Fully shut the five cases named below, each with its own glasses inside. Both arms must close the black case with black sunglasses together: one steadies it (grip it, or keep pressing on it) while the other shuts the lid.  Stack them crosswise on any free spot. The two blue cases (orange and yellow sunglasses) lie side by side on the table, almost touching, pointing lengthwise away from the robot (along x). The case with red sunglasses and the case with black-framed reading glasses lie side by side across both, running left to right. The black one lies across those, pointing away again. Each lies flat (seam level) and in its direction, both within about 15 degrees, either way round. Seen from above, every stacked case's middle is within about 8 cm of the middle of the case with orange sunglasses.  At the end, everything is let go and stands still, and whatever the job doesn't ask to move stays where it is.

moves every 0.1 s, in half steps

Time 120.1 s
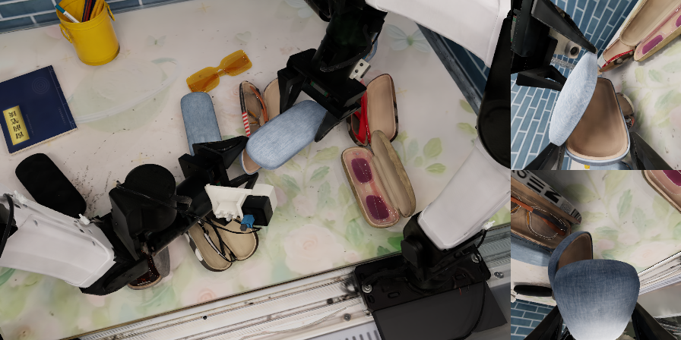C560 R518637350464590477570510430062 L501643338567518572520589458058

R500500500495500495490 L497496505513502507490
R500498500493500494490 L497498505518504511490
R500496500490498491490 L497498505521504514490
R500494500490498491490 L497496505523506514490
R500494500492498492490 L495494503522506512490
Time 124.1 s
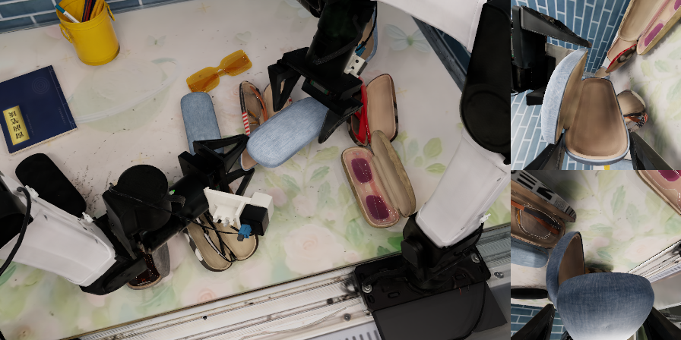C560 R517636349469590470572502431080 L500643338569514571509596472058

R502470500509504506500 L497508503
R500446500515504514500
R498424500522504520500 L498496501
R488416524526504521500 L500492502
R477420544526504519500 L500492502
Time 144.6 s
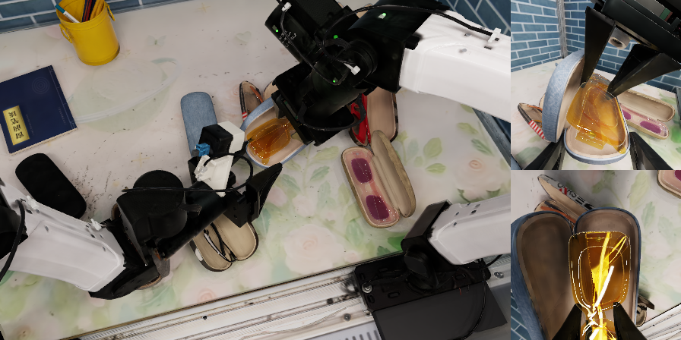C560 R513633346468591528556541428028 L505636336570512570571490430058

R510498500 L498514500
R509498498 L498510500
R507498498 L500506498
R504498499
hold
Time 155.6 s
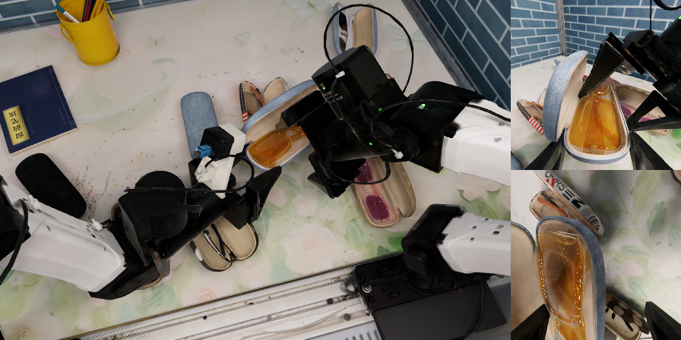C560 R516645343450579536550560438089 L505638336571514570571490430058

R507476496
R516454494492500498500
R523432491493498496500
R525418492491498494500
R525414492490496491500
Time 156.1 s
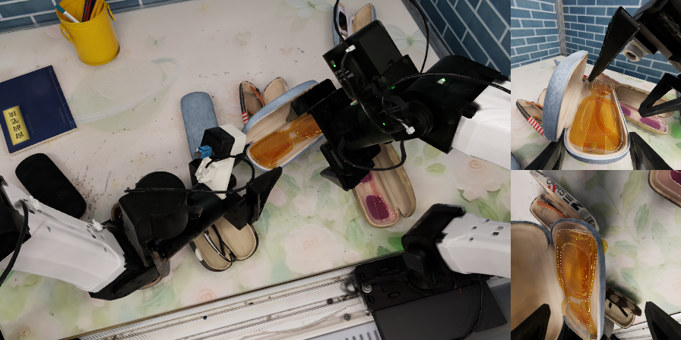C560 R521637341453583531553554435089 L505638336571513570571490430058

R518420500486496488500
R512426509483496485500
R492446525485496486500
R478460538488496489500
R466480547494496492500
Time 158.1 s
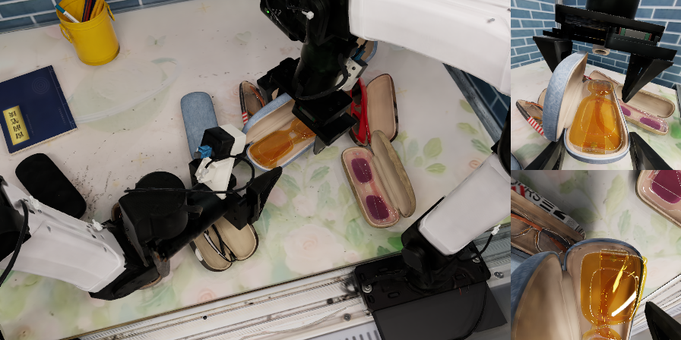C560 R516641349480598497568511427089 L505638336571513569571490430058

R500518502
R500510502
R501504504
R501500504
R501500504
R501498504
R501498504
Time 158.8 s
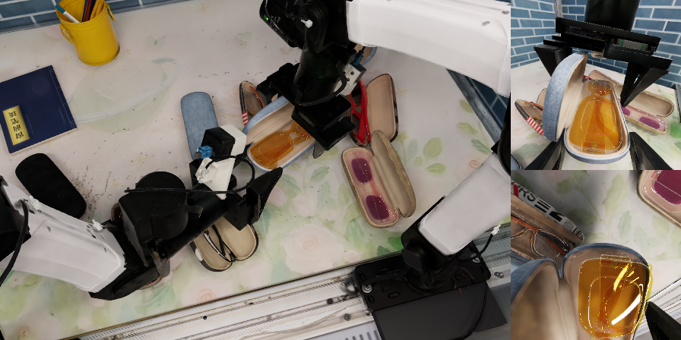C560 R516643349481598497568511428089 L506638336571514569570490430058

R501498504
hold
hold
hold
hold
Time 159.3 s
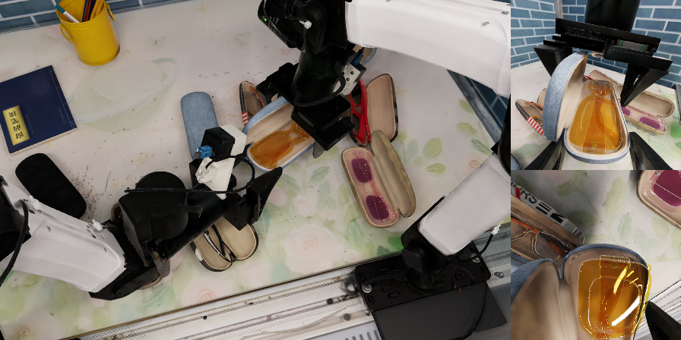C560 R516643349482598498568511427089 L505638336571514569570490430058

R504492509499500498500
R508488516
R511486523497498495500
R512488526495498495500
R511490523493496494500
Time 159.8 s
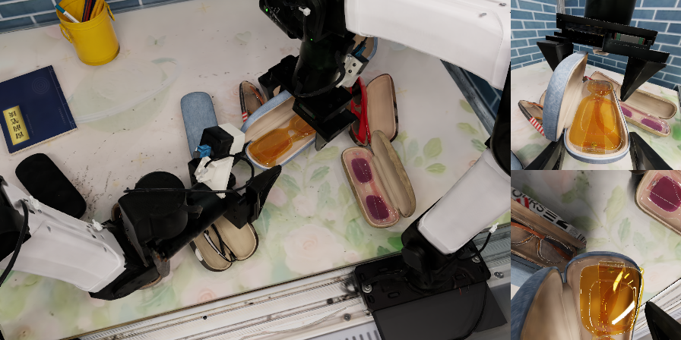C560 R517641352484599498567509426089 L505637336570513570572490431058

R509492521495496497500 L503504497
R507494514496494499500 L503502497
R506494516496494499500 L503504497
R506496518496496499500 L503502497
R501496519 L502504499
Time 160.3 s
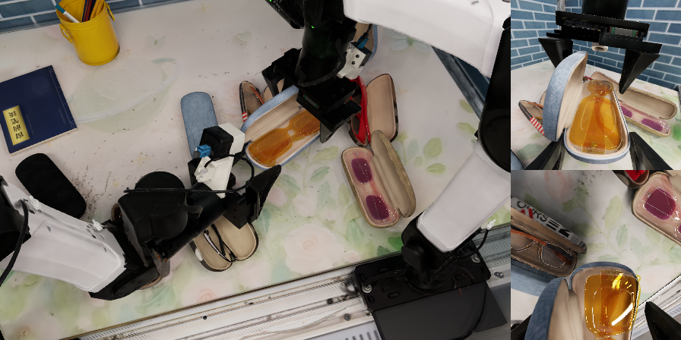C560 R519640354486599496568507427089 L505637336570513570572490431058

R501498515 L502504499
R500498508 L500502498
R498498508
R498498510
R498498510
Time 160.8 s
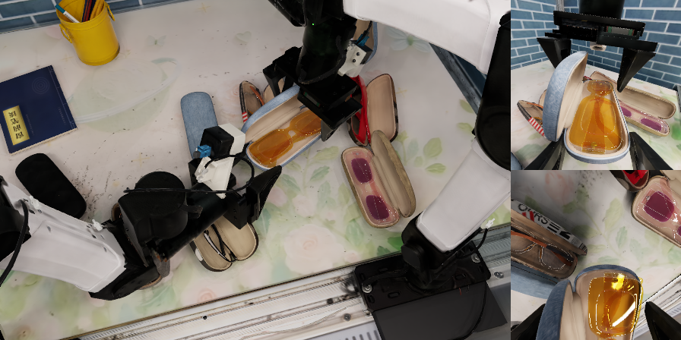C560 R519640355486599495568506427089 L505637336570513570571490430058

R496498507
hold
hold
hold
hold
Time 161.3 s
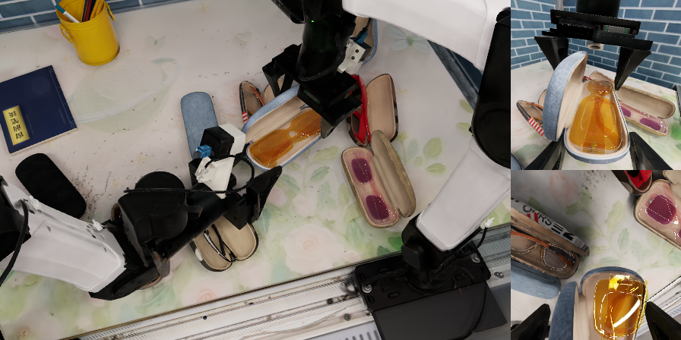C560 R519640356486599495569506428089 L505637336571513570571490430058

R498498500
R498498501
R495498505
R492500508
R492500508
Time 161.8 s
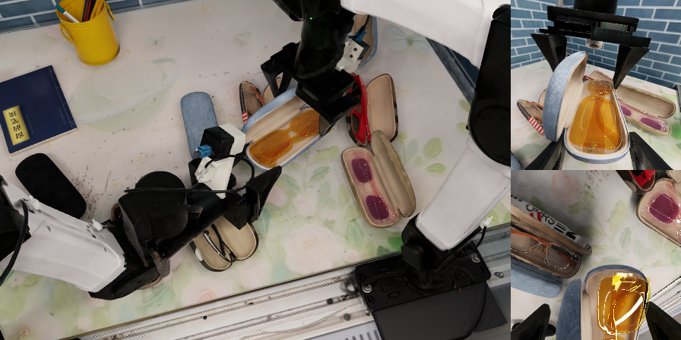C560 R518640357486599495569506428089 L505637336570513570571490430058

R492500508
R495500505
R495500503
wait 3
R504498491
R511496482
R509498471
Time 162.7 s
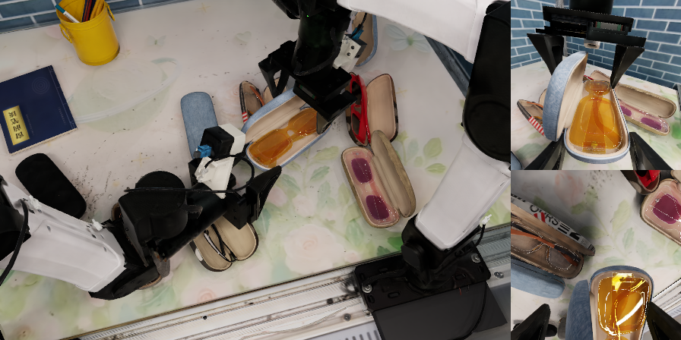C560 R518640357486599495569506428089 L505638336570513570571490430058

R507498463501502502500
R506500467
R499502471503502503500
R494506476505502503500
R492510475505502505500
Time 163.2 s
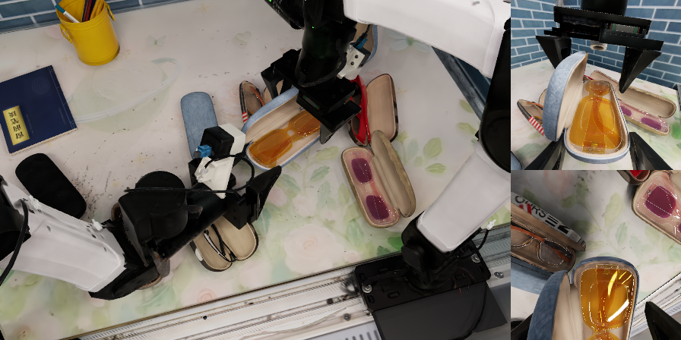C560 R518640353485599495569507428089 L505638336570513570571490430058

R493508480507504506500
R491508485507504506500
R489510485505504503500
R489512485503504503500
R495508488
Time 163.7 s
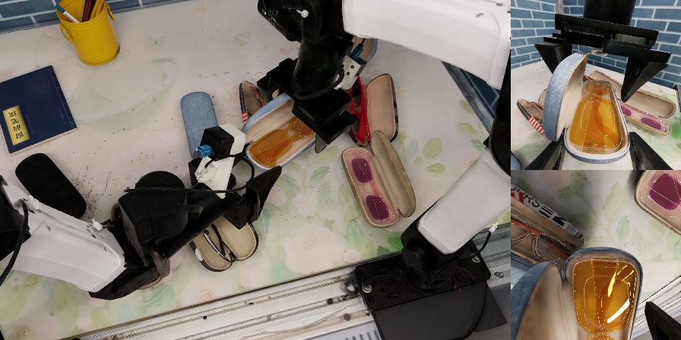C560 R517642350484599496569509428089 L505638336570513570571490430058

R498504491503504503500
R500502494
R500500494
R500500492
R502502492
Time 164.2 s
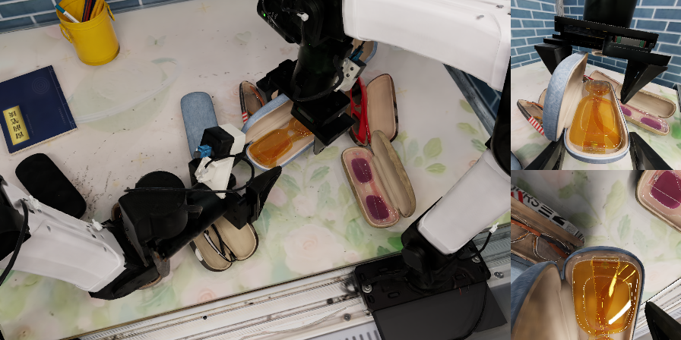C560 R516642350483598498568510427089 L505638336570513570571490430058

R501500494
R501500496
hold
hold
hold
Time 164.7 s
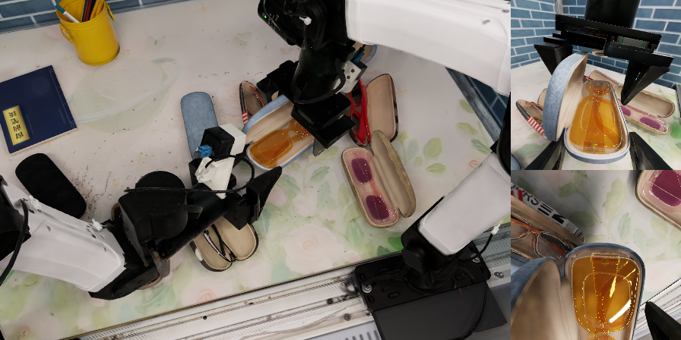C560 R516642350482598498567511427089 L505638336571513569571490430058

hold
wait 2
R502502499500500500460
R502502499500500500460
R505502495499500498472
R503502495497498497481 L505500495
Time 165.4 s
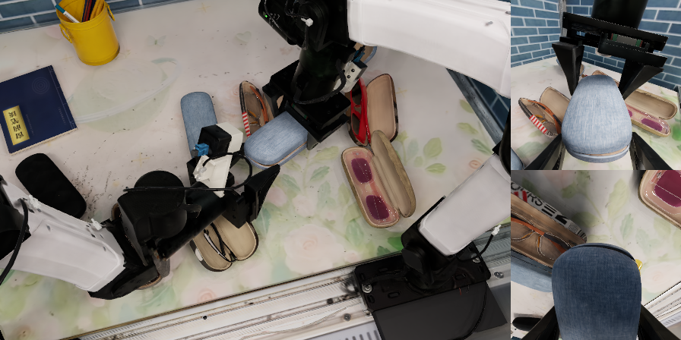C560 R516642350481598500567513427065 L505638337570513570572488431058

R503502495497498497481 L505500495
R503502495497498497481 L505500497
R503502495
R503502495
R503502495
R503502495
R503502495
R503502495
R503502497
R503502497
R503502497
R503502495
R505502495
R505502495
R505502495
R505502495
R505502495
R503502495
R503502495
R503502495
R503502497
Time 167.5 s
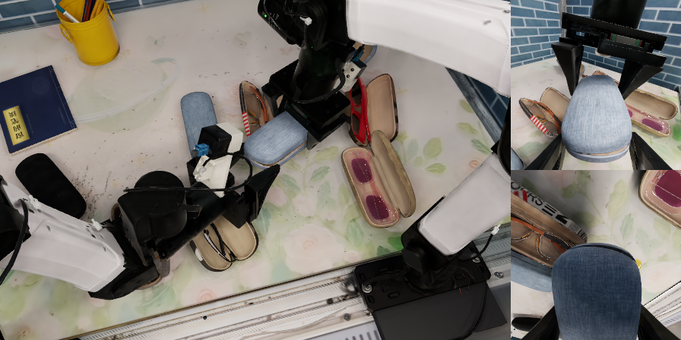C560 R516642350481598500567512427065 L505638337570513571572488431058

R503502497
R503502497
R503502497
hold
hold
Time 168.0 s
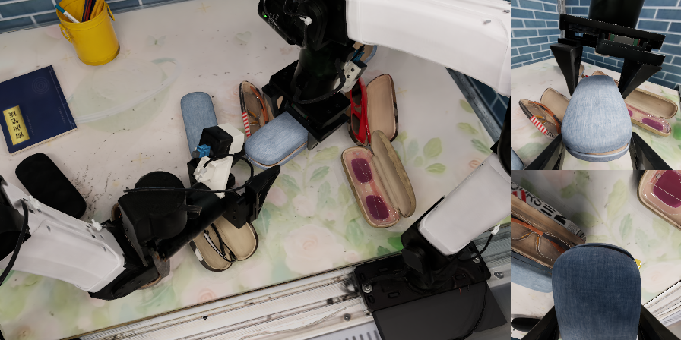C560 R516642350482598499567512427065 L505638336570513570572490431057

hold
R500500498500500500514
R500502498500500500508
R500500500500500500506
R482496522512502509500 L492498508489492487490
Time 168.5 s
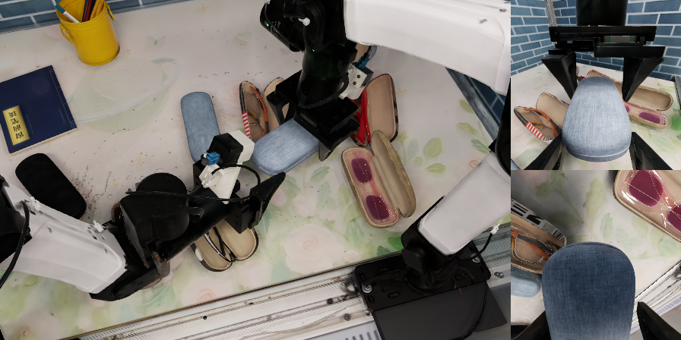C560 R520643346488599492568503427073 L507638334573514567568498427057

R474494529516502512500 L489498512485490484490
R474494531516502512500 L488498514485490484490
R476494529516502512500 L489498512487490486490
R479494528514504512500 L489498510489492487490
R482494522512504509500 L492500506490494489490
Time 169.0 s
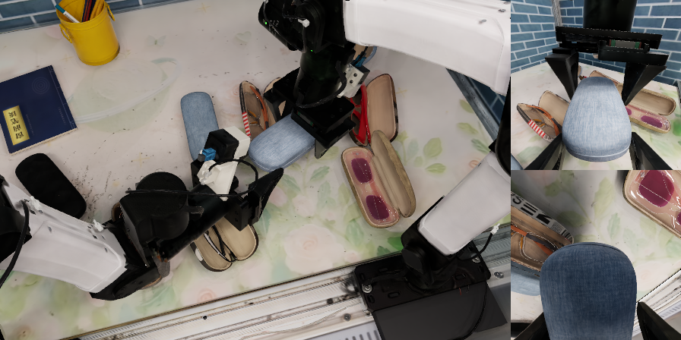C560 R518643348485599495569507427073 L506637336571513569571493429057

R487492517508502508500 L495502503492498492490
R491494512507502506500 L498502500495500497490
R496494507 L501504496
R499496504 L503504495
L503504495
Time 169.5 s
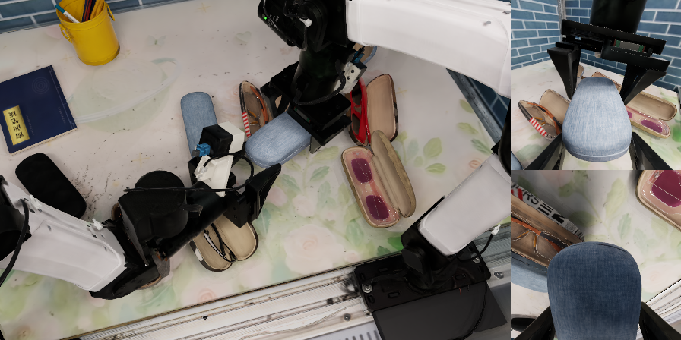C560 R516642349482598499568512427073 L505637337570512570572489431057

L501504494
L501504494
L501504496
L501504496
L501504496
L501504496
L501504496
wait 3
R499500498495498495500
R499502496492496492500
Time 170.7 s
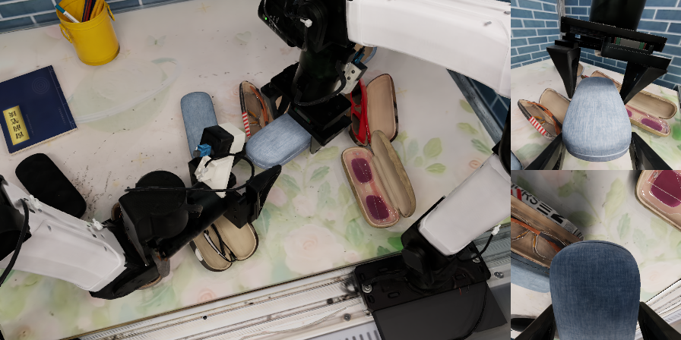C560 R517643349483598498568511427073 L505637336570513570571489431057

R495502495485494486500
R491502496482492483500
R490500498487492486500
R497498495492494490500
R501496494495496495500
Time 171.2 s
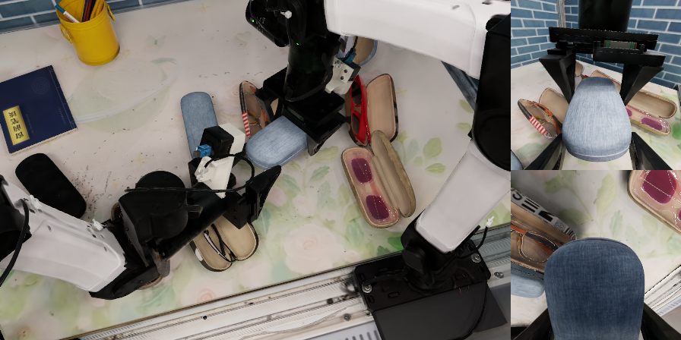C560 R516644348489599490569500428073 L505638336570514570571490431057

R500496500499496496500
R497496503
R495496503
R497496503
hold
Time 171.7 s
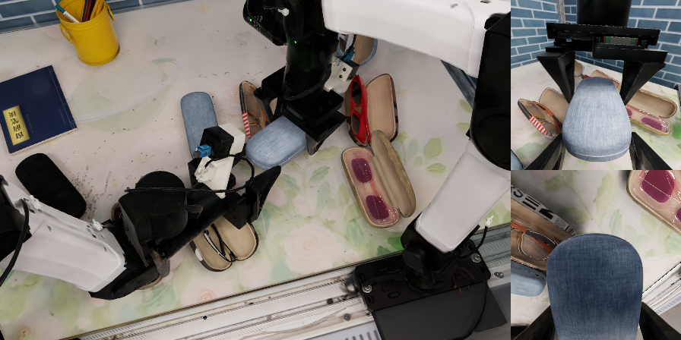C560 R515643348490599490570499428073 L505638336570514570571490431057

hold
hold
hold
hold
hold
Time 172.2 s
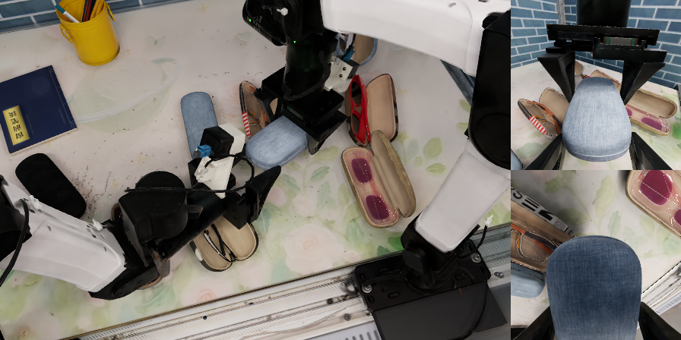C560 R516643348491599490570499429073 L505638336570514570571490431057

R498500501500500502472
R498500500500500502472
R498500500500500502485
R500500500500500502484
R500500500500500500484
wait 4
L500498500500500500533
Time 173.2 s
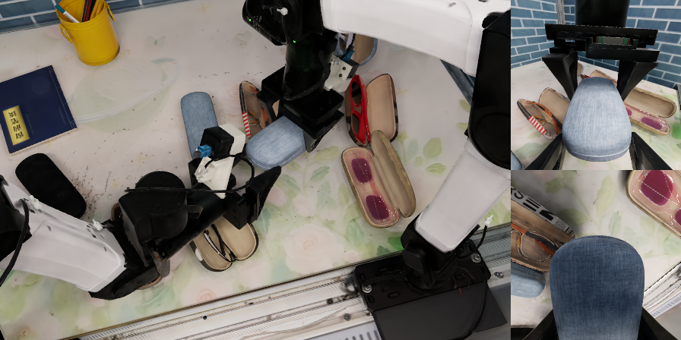C560 R516643348491599490571499429062 L505638336570513570571490430062

L500498500500500500533
L500500500500500500522
hold
hold
L500504500
L482502483
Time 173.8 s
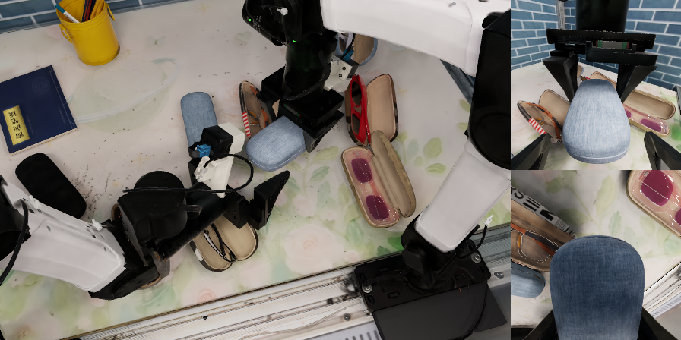C560 R516643348491599490571499429062 L505637336570513570571489430088

L466500465
L447496448
L443490440
L461494459
L467488475498496501500
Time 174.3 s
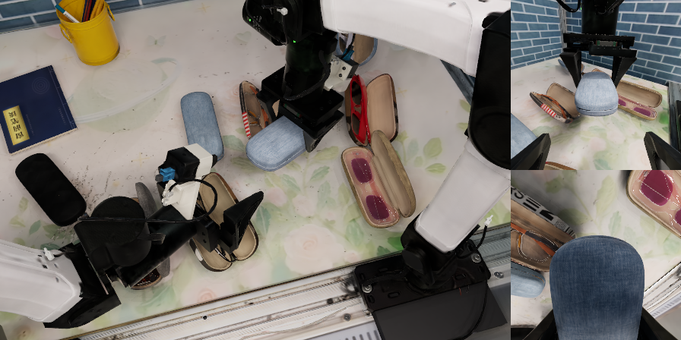C560 R516643348491599490571499429062 L495635327571512570571490430088

L470486486493492502500
L459496508479484509500
L453516534468476515500
L448546553455470522500
L445560565449466524500
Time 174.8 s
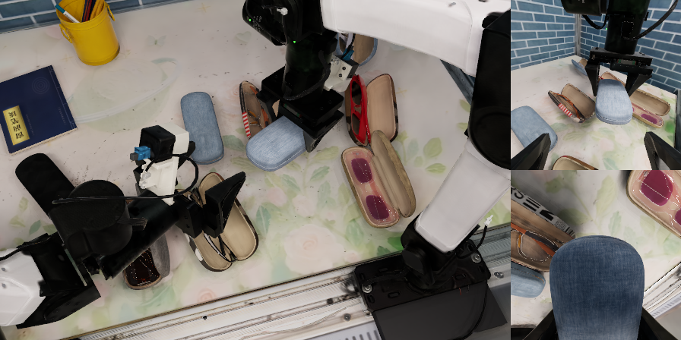C560 R516643348491599490571499429062 L488628331563518576578484439088

L440566559447466522500
L433564553448466520500
L427560544449464516500
L424554539449462514500
R492476506500498502490 L420546532452462511500
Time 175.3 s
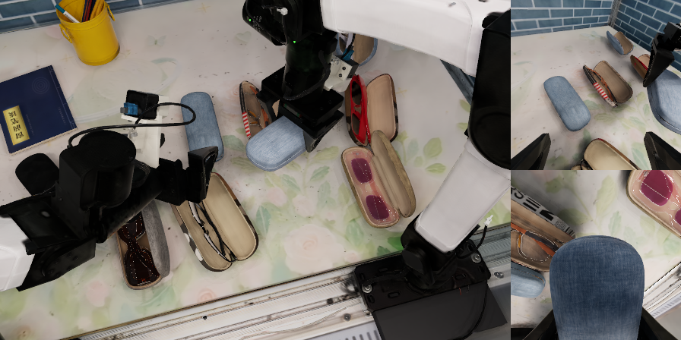C560 R516643348491599490571499429062 L476635343543544579590478463088

R485452511501494502490 L417542527454460511500
R462450528503482503490 L419540519456462510500
R446460534505472503490 L425536510461466509500
R444480534504466499490 L433532506465470508500
R442496533505462497490 L434530502468468506500
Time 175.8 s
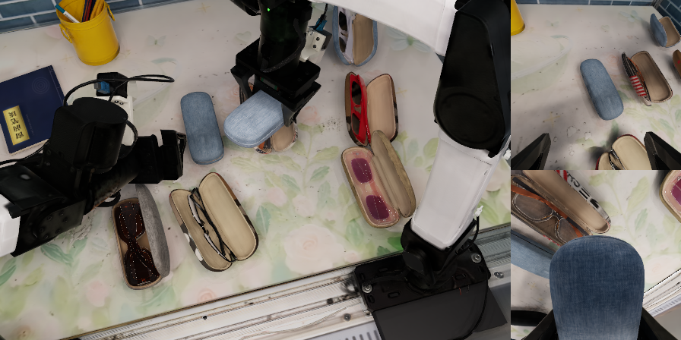C560 R505636356489599492578503438062 L463640348525561575596476487088

R440500535507460498490 L432526502468468506500
R444500534508462500490 L438524501470470505500
R440506533510460500490 L435524498470468505500
R436512534510460500490 L434528494468468506500
R439514530510462500490 L436528492468468506500
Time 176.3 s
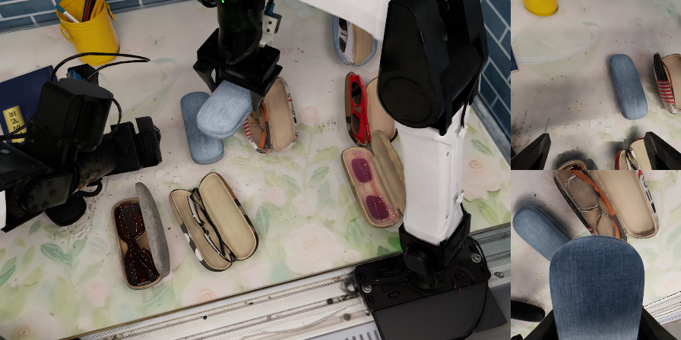C560 R492637362490599494590506458062 L452641349512571569597476508088

R435520529510460500490 L434526490468468506500
R433524529510460500490 L432526483468466506500
R435520529512462501490 L436526482469468507500
R432528526512460501490 L433524479468468506500
R432532524512460501490 L432524477468466506500
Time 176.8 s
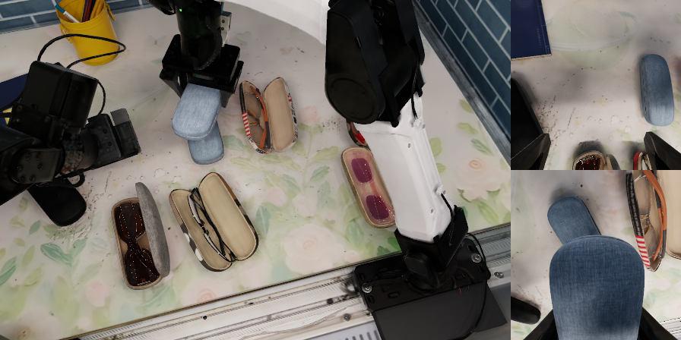C560 R478643367491600496598508480062 L441643349500580559594479528088

R435532523512462501490 L436520476469468507500
R433538520512460501490 L437522472470466505500
R430542518512460501490 L436522468468466506500
R434538517512462503490 L438520468469466507500
R435542513512462503490 L439520464469468507500
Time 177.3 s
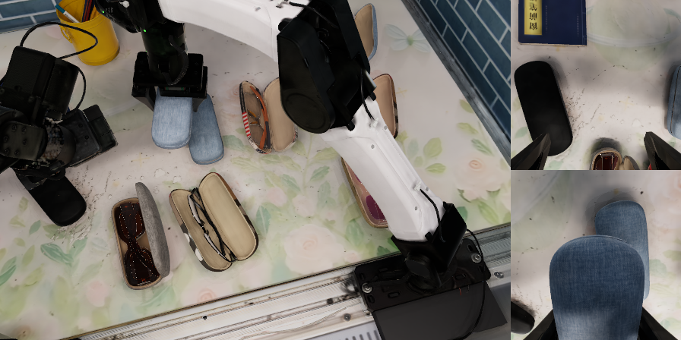C560 R465652369492600499600508503062 L430645347491587548587484547088

R442542510512464503490 L443520463470468505500
R446538511512466503490 L447518464472470505500
R452532509512472503490 L454516468474474506500
R467518510510480502490 L461520468476478506500
R481506510507488504490 L463522468478480507500
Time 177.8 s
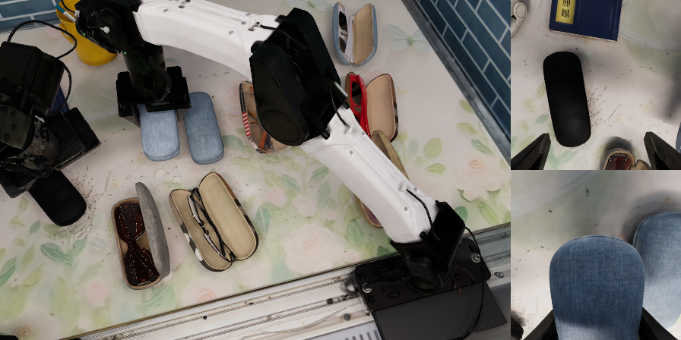C560 R457659369492600500598508520062 L423647343485592537580489560088

R489498512505494503490 L464524470478480505500
R493496513505496503490 L467522473480482505500
R493496511505496503490 L469520474480484505500
R493500511505498503490 L474520473482486506500
R496500509 L473518475482484506500
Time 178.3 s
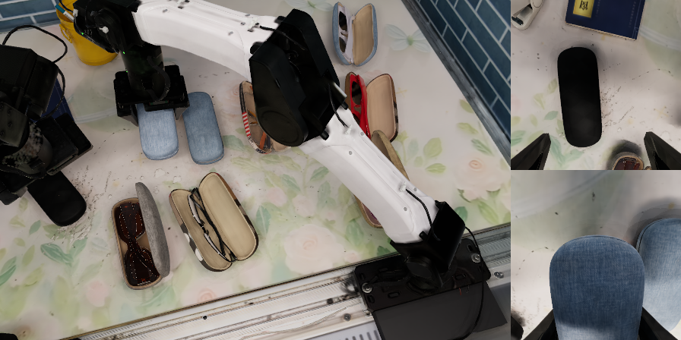C560 R457659370491600502597508522062 L419649341482593531575492566088

R496500507 L475520475482486506500
L477518476484488506500
L481514479486490507500
L484510480486492505500
L484510480486492507500
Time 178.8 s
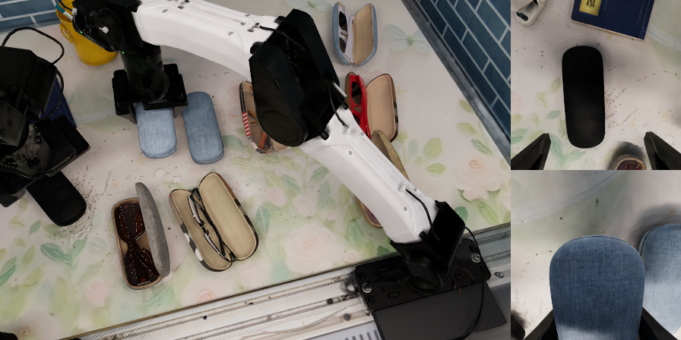C560 R456659370490599503597509523062 L418650341482594529573493568088

R504502499 L484510480486494507500
L484510480486494507500
L487508484488494505500
R498494500 L490502491493496502500
R498492500 L495498497
